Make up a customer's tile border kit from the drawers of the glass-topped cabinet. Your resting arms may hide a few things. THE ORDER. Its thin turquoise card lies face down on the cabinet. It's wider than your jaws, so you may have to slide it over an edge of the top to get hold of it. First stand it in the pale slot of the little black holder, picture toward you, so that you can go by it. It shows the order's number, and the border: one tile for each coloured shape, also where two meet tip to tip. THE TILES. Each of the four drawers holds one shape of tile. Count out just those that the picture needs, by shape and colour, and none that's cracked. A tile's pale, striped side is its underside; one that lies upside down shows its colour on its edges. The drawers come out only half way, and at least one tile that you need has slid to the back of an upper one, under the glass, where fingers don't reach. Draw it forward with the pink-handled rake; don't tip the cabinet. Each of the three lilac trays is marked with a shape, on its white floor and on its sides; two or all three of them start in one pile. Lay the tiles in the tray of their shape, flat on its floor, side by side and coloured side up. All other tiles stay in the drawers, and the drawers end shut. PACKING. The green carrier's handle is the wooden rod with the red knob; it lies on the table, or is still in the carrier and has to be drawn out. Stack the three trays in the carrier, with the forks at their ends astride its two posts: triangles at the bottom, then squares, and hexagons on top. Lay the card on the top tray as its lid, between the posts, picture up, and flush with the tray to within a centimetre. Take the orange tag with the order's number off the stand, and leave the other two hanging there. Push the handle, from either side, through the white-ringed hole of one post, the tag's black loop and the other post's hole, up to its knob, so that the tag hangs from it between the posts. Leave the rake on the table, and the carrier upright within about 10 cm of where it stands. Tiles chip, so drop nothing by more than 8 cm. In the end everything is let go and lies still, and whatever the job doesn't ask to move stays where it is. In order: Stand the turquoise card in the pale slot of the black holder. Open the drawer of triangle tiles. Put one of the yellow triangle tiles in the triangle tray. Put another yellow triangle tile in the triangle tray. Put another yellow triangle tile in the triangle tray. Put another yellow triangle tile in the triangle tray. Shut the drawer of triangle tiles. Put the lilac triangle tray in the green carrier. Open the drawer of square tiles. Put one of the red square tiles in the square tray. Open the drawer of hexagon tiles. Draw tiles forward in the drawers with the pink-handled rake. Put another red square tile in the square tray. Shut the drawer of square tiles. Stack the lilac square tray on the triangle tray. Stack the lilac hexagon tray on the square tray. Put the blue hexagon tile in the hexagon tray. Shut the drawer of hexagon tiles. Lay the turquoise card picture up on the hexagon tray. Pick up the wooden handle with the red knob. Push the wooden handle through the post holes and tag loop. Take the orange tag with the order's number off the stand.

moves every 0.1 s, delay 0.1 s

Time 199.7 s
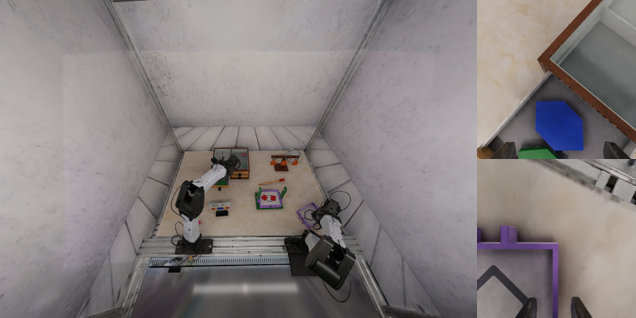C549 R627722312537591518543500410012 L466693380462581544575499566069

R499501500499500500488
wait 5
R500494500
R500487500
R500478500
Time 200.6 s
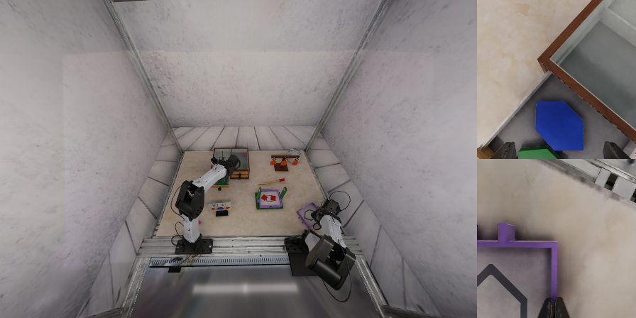C549 R627721312537591517543500410004 L466693380462581544575499566069

R500471501
R501469510501496500498
R500471518502493500498
R499477522501490500498
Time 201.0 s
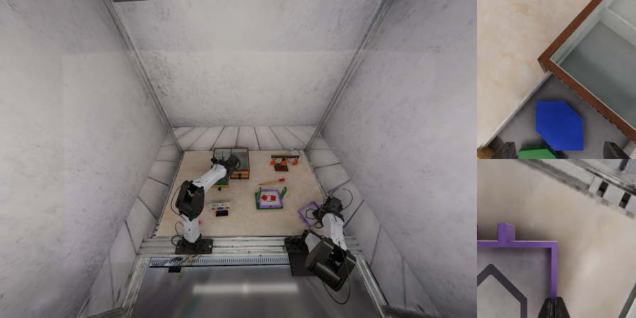C549 R627714314537591517544499410004 L466693380462581544575499566069

R499480525501488501498
R498480531501484501498
R498476538502481501498
R496468552503475501498
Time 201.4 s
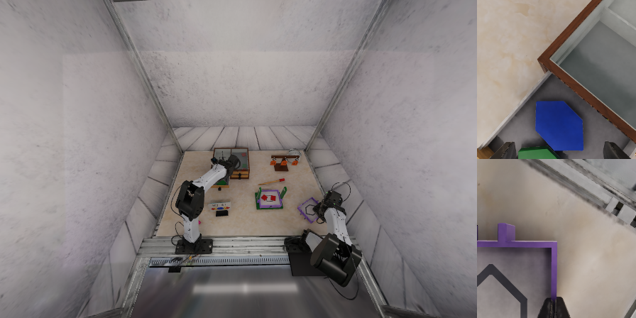C549 R627710323532593520558497419004 L466693380462581544575499566069

R494462562504470501498
R490457567504466501498
R485456566503463501498
R479454560503460501498
